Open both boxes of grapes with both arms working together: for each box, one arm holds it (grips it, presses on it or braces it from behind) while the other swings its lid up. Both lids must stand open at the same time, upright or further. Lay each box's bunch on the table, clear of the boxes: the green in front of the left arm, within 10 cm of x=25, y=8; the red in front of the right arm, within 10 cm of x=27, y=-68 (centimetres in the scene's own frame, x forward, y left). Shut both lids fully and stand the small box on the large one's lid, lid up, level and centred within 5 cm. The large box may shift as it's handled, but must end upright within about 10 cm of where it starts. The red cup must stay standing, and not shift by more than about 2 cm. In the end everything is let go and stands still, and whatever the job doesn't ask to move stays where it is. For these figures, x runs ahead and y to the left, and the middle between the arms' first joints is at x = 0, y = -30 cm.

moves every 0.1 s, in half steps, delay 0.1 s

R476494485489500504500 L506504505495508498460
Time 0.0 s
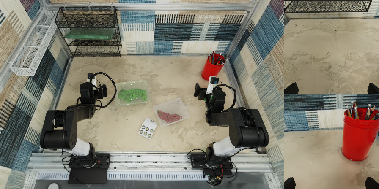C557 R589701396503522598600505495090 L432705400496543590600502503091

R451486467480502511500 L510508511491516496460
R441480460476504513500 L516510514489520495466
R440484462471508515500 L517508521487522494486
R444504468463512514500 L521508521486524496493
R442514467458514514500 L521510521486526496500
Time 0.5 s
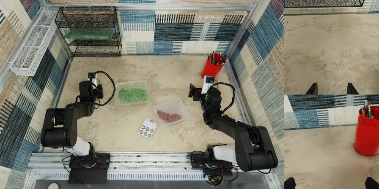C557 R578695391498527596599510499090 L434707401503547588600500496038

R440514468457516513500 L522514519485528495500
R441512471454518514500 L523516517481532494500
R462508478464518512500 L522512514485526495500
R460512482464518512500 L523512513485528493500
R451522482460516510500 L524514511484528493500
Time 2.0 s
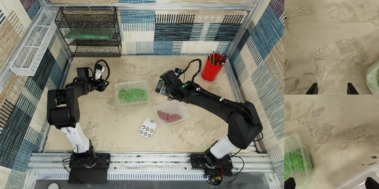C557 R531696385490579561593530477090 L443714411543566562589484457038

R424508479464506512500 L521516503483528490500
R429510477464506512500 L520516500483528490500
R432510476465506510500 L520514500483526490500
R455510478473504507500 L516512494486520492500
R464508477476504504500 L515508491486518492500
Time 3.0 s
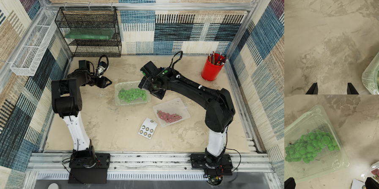C557 R509696383480590538587534464090 L447718415556571543577474443038

R480506486487500501500 L510504498493510492500
R481506489487500499500 L510504498493510492500
R482508487487500499500 L509504495493510492500
R484508486490500498500 L509502495494508493500
R491506487492500499500 L509502495494506493500
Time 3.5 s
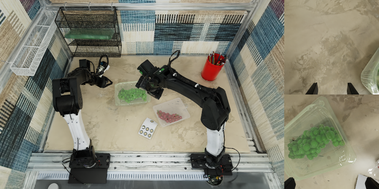C557 R505697382478592532586534462090 L448718415558571538575471440038

R496506489495500498500 L507500494494506493500
R497504492 L506500496496506494500
R499504493 L505500498496504494500
R498504495 L503500497
R498504495
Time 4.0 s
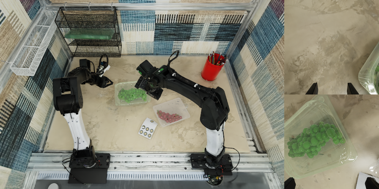C557 R505697381478592531586534461090 L449719414561571535572468439038

R497504497
R499504497
hold
hold
hold
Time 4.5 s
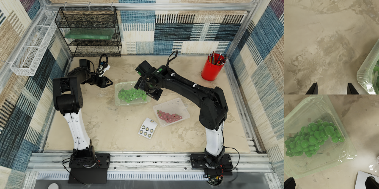C557 R504697381479593530586532461090 L449718414562570535572467439038

hold
R495520506500496500500 L510512511
R490536508 L520520518502502501500
R486546511500492500500 L529524524
R490540508500492500500 L525516518
R491538505500492500500 L525508512
R493534506502492501500 L521502507
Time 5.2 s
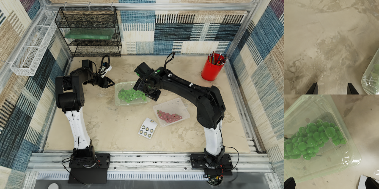C557 R503702382478593529587532462090 L451722416563570534571466438038

R493534506502492501500 L517502506
R493534506500492500500 L517506501
R495534506500494500500 L517510497
R496532505500494500500 L517512492
R498530505500494500500 L518514490
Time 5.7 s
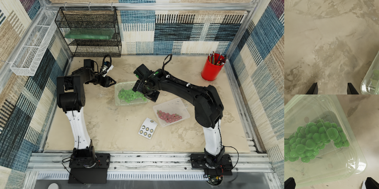C557 R501706383477593528588532464090 L454722418563569535571468437038

R498528504500494500500 L516514490
R501524503 L512510492
R504520502 L508510493
R504516502 L505508494
R504516502 L503508493
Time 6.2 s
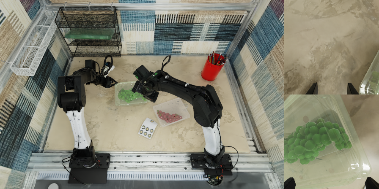C557 R500708383476593528588533466090 L455723417564569535570467437038

R505516502 L503508493
R506514501 L505508494
R504508502 L505506494
hold
L499494502
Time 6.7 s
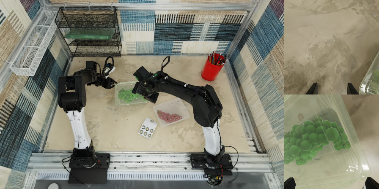C557 R500710382476593527589532467090 L456725416562570534571467438038

L497490503
L498490504
L499490502
L499490502
L499490502
L499492502
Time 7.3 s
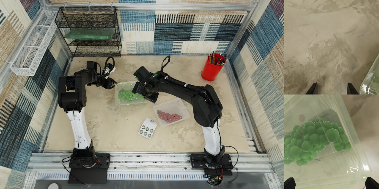C557 R500710383476593528589533467090 L456725416562571534572467439038

L500494500
hold
R492500503 L501500498
R486500507 L503500497
R485498509 L503502497
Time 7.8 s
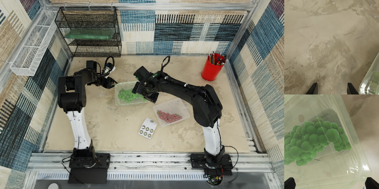C557 R500711383476593527589532467090 L456724416562571535572468438038

R481492509 L504500495
R479486508 L506500496
R478484510 L508500497
R476486513 L508500497
R471484515 L511502494
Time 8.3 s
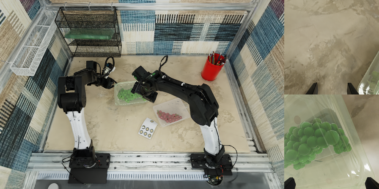C557 R499712384478594526589530467090 L456724416561571536572469439038

R468486516505500504500 L512502492
R472486514506500505500 L515502491
R473486512508500506500 L516502490495504496500
R475486513508500506500 L517502488494504495500
R475486513508500506500 L517502488495504496500
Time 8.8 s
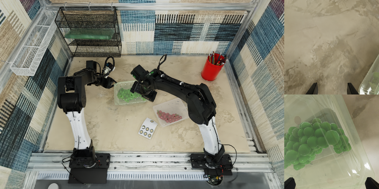C557 R498712385479595524590528466090 L455724417560571537573471439038

R475486511508500506500 L517502488495504496500
R475486511507500508500 L517502488495504496500
R475486511507500508500 L517502488495504496500
R475486511507500508500 L517502488495504496500
R475488511507500508500 L517502488495504496500
R476488509507498508500 L514502489495504496500
